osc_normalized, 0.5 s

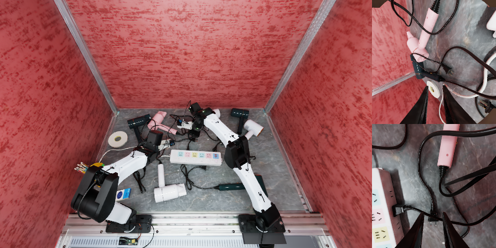R 472 16 63, 12 34 -93, 97 -22 4, 34. L 384 230 114, 72 18 -67, -66 -13 -74, 29. Camera -90 44 877, 62 0 -78, 0 -100 0

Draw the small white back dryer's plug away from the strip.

[0.005, 0.017, -0.094, -0.007, -0.009, 0.005, 0.28, 0.000, 0.000, 0.000, 0.000, 0.000, 0.000, 0.38]
